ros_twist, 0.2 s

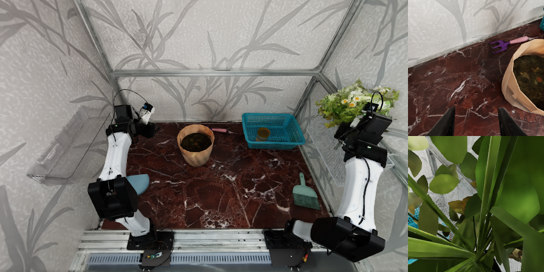R 319 -522 391, 72 -57 -40, -58 -81 12, 16. L 450 314 275, 70 -35 -62, -45 -90 1, 47. Camera -126 64 882, 64 0 -76, -1 -100 -1

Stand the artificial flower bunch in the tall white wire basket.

right_twist: {linear: {x: 0.000, y: 0.000, z: 0.000}, angular: {x: 0.01, y: -0.02, z: 0.00}}
right_gripper: {position: 0.000}
left_twist: {linear: {x: 0.000, y: 0.000, z: 0.000}, angular: {x: 0.00, y: 0.00, z: 0.00}}
left_gripper: {position: 0.046}
